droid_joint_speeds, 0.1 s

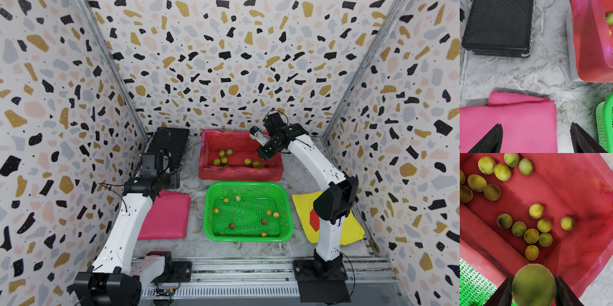R joints 25 114 118 -66 -1 -16, 431 -103 230, 40 18 -90, 66 -74 14, 40. L joints -2 65 62 -48 -1 -1, 304 299 225, 63 0 -78, 0 -100 0, 69. Camera -121 69 891, 64 -2 -77, -1 -100 2

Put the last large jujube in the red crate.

[-0.01, 0.48, 0.69, -0.26, 0.01, 0.26, 0.62, 0.00, 0.00, 0.00, 0.00, 0.00, 0.00, 0.26]
